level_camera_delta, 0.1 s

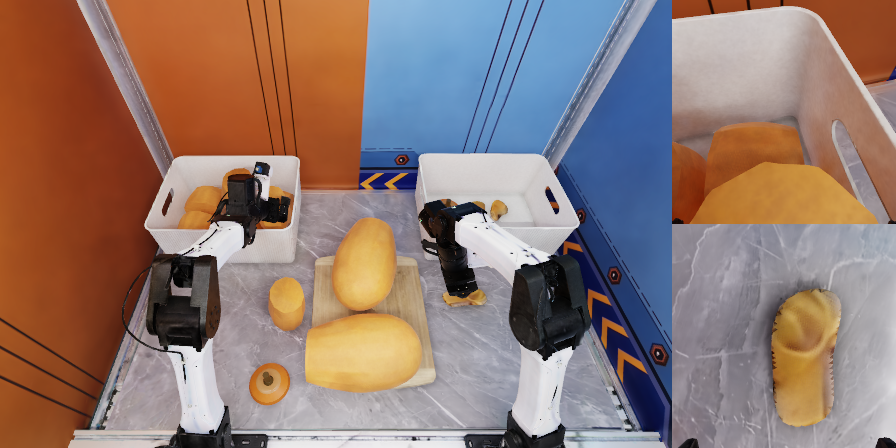R 301 791 494, 34 94 5, 7 3 -100, 85. L -181 721 709, 22 49 84, 97 0 -26, 93. Camera 873, 0 76 65, 100 1 0

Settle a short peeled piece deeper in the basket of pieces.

R503503491496501500499 L500500500500500500501
